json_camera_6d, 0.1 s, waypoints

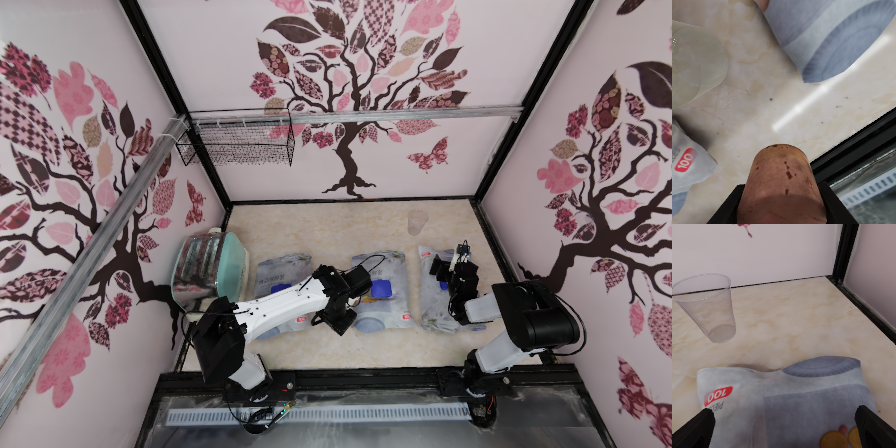R 401 124 948, 20 -50 84, 98 16 -14, 92. L 2 287 787, 5 63 78, 75 49 -44, 46. Camera 914, -3 -64 -77
{"right": {"position": [0.401, 0.124, 0.948], "rotation": [0.066, -0.851, -0.522, 0.977, 0.162, -0.140], "gripper": 0.092}, "left": {"position": [0.002, 0.287, 0.787], "rotation": [0.655, -0.608, 0.449, 0.754, 0.488, -0.440], "gripper": 0.046}}

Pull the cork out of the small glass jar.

{"right": {"position": [0.401, 0.124, 0.948], "rotation": [0.066, -0.850, -0.522, 0.977, 0.162, -0.140], "gripper": 0.092}, "left": {"position": [0.004, 0.340, 0.849], "rotation": [0.627, -0.605, 0.490, 0.778, 0.471, -0.416], "gripper": 0.041}}
